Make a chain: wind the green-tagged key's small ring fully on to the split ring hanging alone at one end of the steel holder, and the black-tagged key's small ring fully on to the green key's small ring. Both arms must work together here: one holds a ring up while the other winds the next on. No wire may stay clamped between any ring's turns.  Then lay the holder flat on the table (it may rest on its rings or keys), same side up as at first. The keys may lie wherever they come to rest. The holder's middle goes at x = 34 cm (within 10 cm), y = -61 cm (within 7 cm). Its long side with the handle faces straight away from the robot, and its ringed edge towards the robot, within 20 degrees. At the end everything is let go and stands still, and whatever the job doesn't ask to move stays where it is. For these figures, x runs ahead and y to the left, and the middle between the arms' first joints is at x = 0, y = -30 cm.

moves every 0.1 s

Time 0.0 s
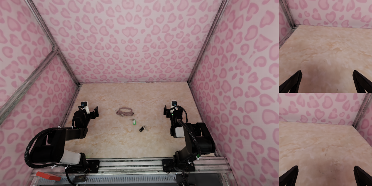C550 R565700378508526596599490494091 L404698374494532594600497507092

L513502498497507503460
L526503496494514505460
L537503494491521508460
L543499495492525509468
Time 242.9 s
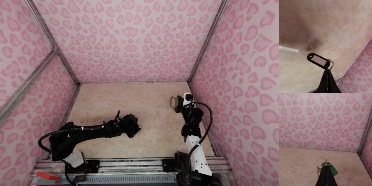C550 R566655367485501599599500515001 L500705332555578530560438551002

L494469500524518511500
L493468501525518511500
L493468501526518511500
L493468502526519511500
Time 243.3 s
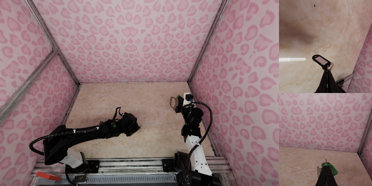C550 R566655367485501599599500515001 L498698332554576535571436530002

L493468502526519511500
L493468503527519511500
L493468502527519510500
L493468502527519510500
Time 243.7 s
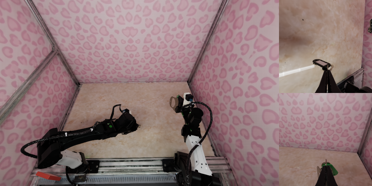C550 R566655367485501599599500515001 L496689333555572542580440499002

L493469503527518510500
L492471502527518511500
L492472502527518511500
R489501493500497500499 L492473502527519511500
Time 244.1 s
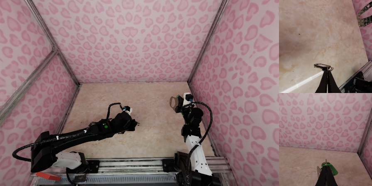C550 R566655367485501599599500515001 L494681334557566548582449473002

R479502485500494500499 L491474502527519511500
R470504478500492500499 L491477502527518511500
R466508476498491500499 L490479502527518511500
R466513478496491501499 L490481502527518511500
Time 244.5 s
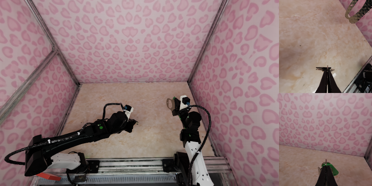C550 R556652360475497597597499525001 L492675333561561551578466448002

R469517480495492501499 L490480503527518510500
R471519480494493501499 L492478504527518509500
R472519480494494500499 L494477503527519508500
R473517480495495500499 L495478502528516508500
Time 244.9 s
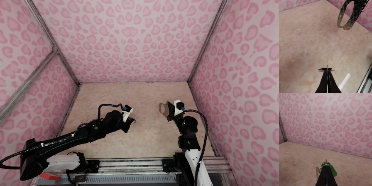C550 R546652353465496593594499535001 L489671335563556553572484432002

R474517481495495500499 L495479501529512509500
R475519482494496499499 L496479501530509509500
R475518482494497499499 L494477505531506509500
R475516482495497499499 L494477505531506509500
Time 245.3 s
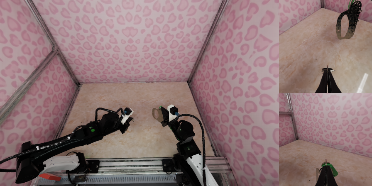C550 R533654344452496588588500548001 L486667335564549559563511423002

R477517483496498498499 L494477505532505509500
R479516484496498498499 L494477505532504509500
R479515484497499498499 L495478504532504508500
R479512484498499498499 L494477505532504508500
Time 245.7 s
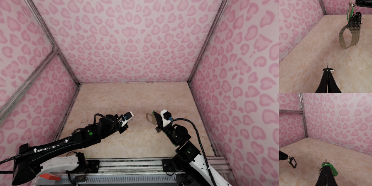C550 R522656337443498582582500557001 L484664336563540566555537425002

R478512484498499498499 L494477504532504507500
R479510485499499498499 L495475504532504507500
R479510486499499498499 L496475503532504507500
R477509487500499499499 L497475502532504507500
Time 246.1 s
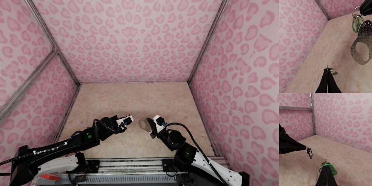C550 R513658330436501577577500564001 L483662337564530571547558433002

R476506486501499500499 L497476501532504506500
R476502485501498501499 L497476501532504506500
R476500485501498502499 L497476501532504505500
R486497492501501503499 L498476501525503502500
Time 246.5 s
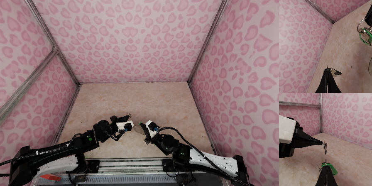C550 R503661323430503572572498570001 L482661337566519573535578448002

R488495505502501504499 L498476500524503501500
R490493515502501504499 L498476499523503501500
R487493517501499504499 L498480499522503501500
R489493509501498504499 L499482498516502500500
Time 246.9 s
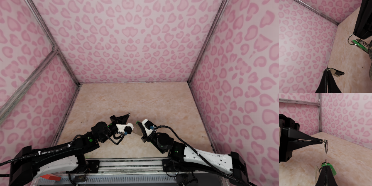C550 R499664326431505573573497569001 L482659337567509574528589464002

R488487505502496505499 L499482498515502499500
R489483505503496506499 L499484498513502499500
R490482506503497506499 L499488498512502499500
R491480506503497506499 L499489498511502499500
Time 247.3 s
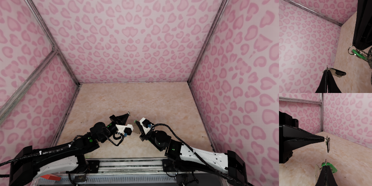C550 R496665328429506570570497571001 L482657337568504573525593472002

R490481505502497506499 L500490498511502499500
R491482506502497506499 L500491498510502499500
R492483506502498505499 L500492498510502499500
R494482505503498506499 L500492498509502499500
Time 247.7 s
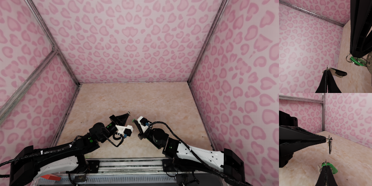C550 R493666330428507569569497572001 L482656337569500572522595478002

R495482503503499506499 L500492498507502498500
R497483501503499505499 L500492498505501497500
R498484501503499505499 L500494498504501497500
R499484501502500504499 L499495498503501497500
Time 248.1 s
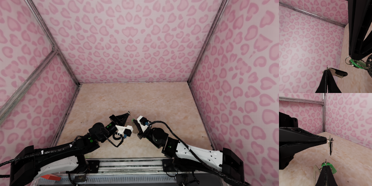C550 R492665330427505568568498573001 L482656337570498572522596481002

R499484501502500504499 L499496498503501497500
R499487501502500504499 L500495499503501498500
R500492501 L500495500
R500498500 L500496500
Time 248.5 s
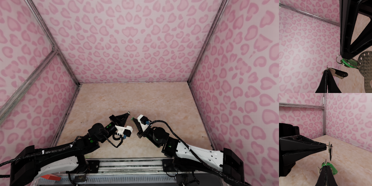C550 R492661330427501568568499573001 L482655337570496571523596483002

R500500500
hold
hold
hold
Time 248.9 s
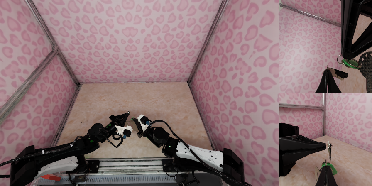C550 R492661331427501568568499573001 L482654337570494571524596483002

hold
R500502500
hold
hold
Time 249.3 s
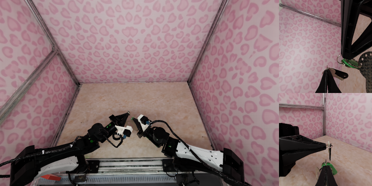C550 R492661331427501568568499573001 L482654337570494571524596483002

hold
hold
hold
hold
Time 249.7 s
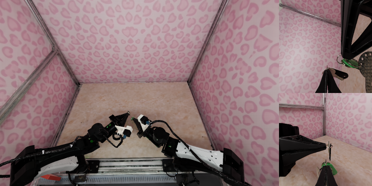C550 R492661331427501568568499573001 L482654337570494571524596483002

hold
hold
hold
hold
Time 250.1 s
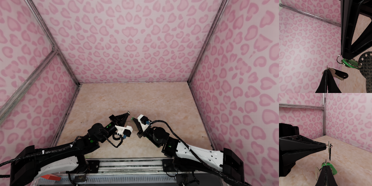C550 R492661331427501568568499573001 L482654337570495571524596483002

hold
hold
hold
hold
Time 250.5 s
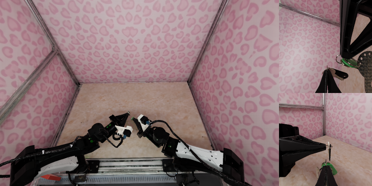C550 R492661331427501568568499573001 L482655337570495571524596483002

hold
hold
hold
hold
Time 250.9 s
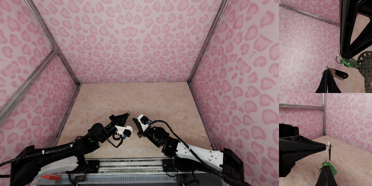C550 R492661331427501568568499573001 L482655337570495571524596483002

hold
hold
hold
hold
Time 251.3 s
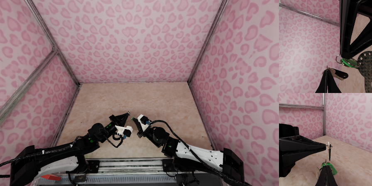C550 R492661331427501568568499573001 L482655337570495571524596483002

hold
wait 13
R497500503
R494500506 L499500500
R492499508 L500501500
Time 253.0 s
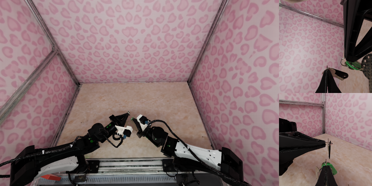C550 R491664332427505568568498573001 L482655337570495571524596483002

R494492506 L500500499
R494484504502500505499 L500500499
R494479505503500506499
R492478506503500506499
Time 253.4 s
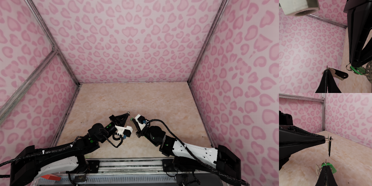C550 R490667333427508568568497573001 L482655337570496571523596483002

R491477507504500506499
R493475505504500507499
R496475503504500507499
R497474502504500507499
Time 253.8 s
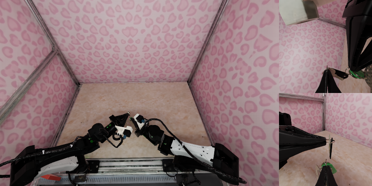C550 R489667334427508568568497573001 L482655337570496571523596483002

R498475502504500507499
R498476502504500507499
R498476502503500506499 L500498500
R498479501503499505499
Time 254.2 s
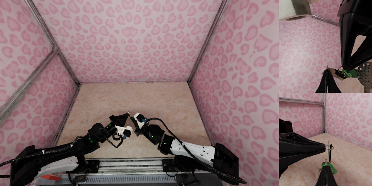C550 R488665335427505568568498573001 L482655337570496571523596483002

R499487500502500504499
R500495499
hold
R500502499
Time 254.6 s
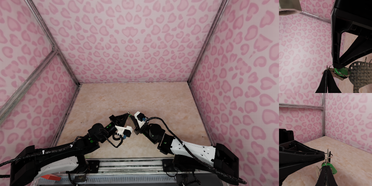C550 R488661335427501569569499573001 L482655337570496571523596483002

R500503500
R500502500
R500503500
R500503499
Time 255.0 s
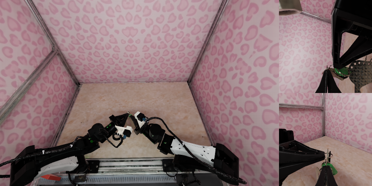C550 R488661335427501569569499573001 L482655337570495571524596483002

R500503500
R500503500
R500503500
R501502500
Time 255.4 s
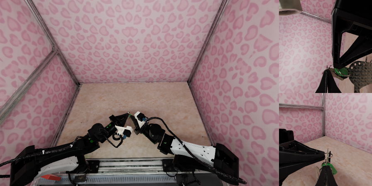C550 R488660335427501569569499573001 L482655337570495571524596483002

R500503500
R500503500
R501503500
R501503500
R500503500
hold
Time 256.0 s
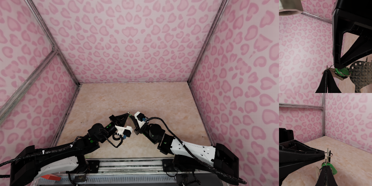C550 R488661335427501569569499573001 L482655337570495571524596483002

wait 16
R500497500
R499495500 L500501500
R499493500
R498492500
R498490500 L500503500499500501500
R498489501501499501499 L501504500
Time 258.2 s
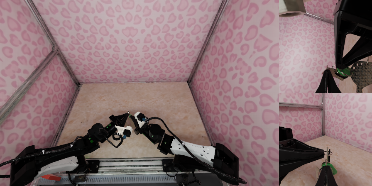C550 R488661335428501569569499572001 L482655337570495571524596483002

R498489500 L501503500
R498489500 L500503500
R498489500 L500503501
R498489500 L500504501
R498489500 L500503500
R498491500 L501503500
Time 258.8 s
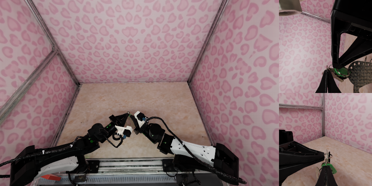C550 R488660335428500569569499572001 L482655337570495571524596483002

R499494500 L500503500
R499497500 L500503500
R499496499 L500503500
R499496499 L501503500
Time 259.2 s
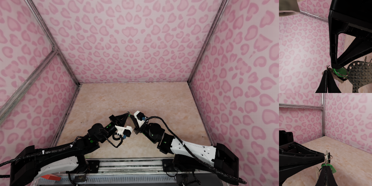C550 R488660336427501569569499573001 L482655337570495571524596483002

R500496499 L500503500
R500496499 L500503500
R500496499 L500502500
R500496499 L501502500
R500496500 L500502500
R500496500 L500502501
R500497500 L500503501
R500497499 L501503500
R500497499 L501502500
R500497500 L501503500
R500497500 L500503501
R500498500 L500503500
R499497500 L500503500
R500497500 L501503500
R500498500 L500503500
R501497502 L500503500
R503497503500502501499 L500503500
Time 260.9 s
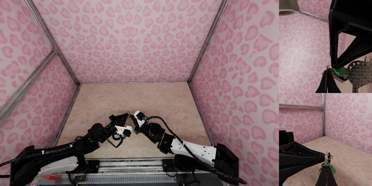C550 R488659335427501568568499573001 L482655337570495571524596483002

R504497504 L500503500500501500500
R505497505 L500502500
R506497506500503501499 L501502499
R507497507500504501499 L502502498500503500500
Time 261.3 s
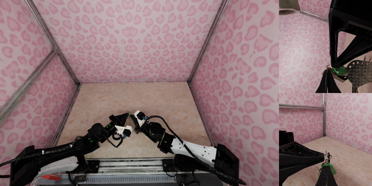C550 R488659336426501568568499574001 L482655337570495571524596483002

R507497506500504500499 L502502498
R506497505500504500499 L502503498
R506498505500504500499 L502503497
R505498505500504501499 L501503498
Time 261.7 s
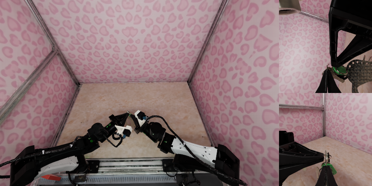C550 R488659336426501568568499574001 L482654337571494570524595483002

R505498505500504501499 L501503498
R505498505500504501499 L500503499
R505498505500504500499 L500503499
R505498505500504500499 L500502500
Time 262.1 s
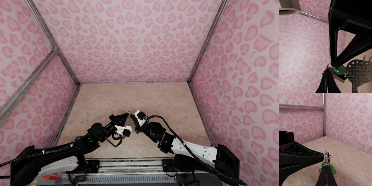C550 R488659336426501568568499574001 L482655337571494570524595483002

R505498505500504501499 L500502500
R505497505501504501499
R505497505501504501499
R504497505501504501499
R504498505501504501499
R504498504500503501499
R504498504500503501499
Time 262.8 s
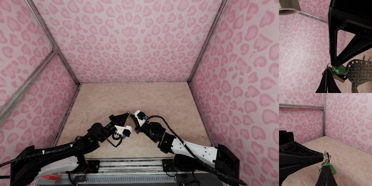C550 R488659336427501568568499573001 L482655337571494570524595483002

R504498504500503501499
R504498504500503501499
R503498504500503501499
R500498500
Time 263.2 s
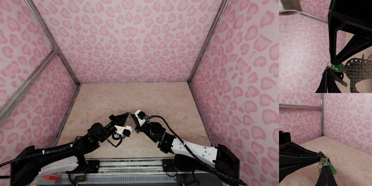C550 R489659337428501570570499572001 L482655337571494570524595483002

R500498500
R500498500
R500498500
R500498500
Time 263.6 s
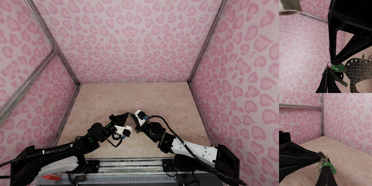C550 R489659337428501570570499572001 L482655337571494570524595483002

R500498500
R500498500
R500498501
R500498500
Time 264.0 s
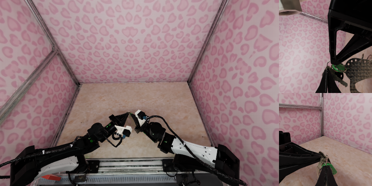C550 R489659337428501570570499572001 L482655337571494570524595483002

hold
hold
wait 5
R499499499496495500499 L499501500497503498500
R499501498491491500499 L499500500494506497500
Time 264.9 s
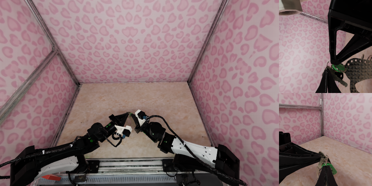C550 R489659337428502569569500572001 L482655337572494569525595482002

R498501496486486500499 L500499499492508495500
R497503494484483500499 L501499498490510495500
R498502488482482501499 L501497493489511494500
R498501483480482501499 L502497487488512495500
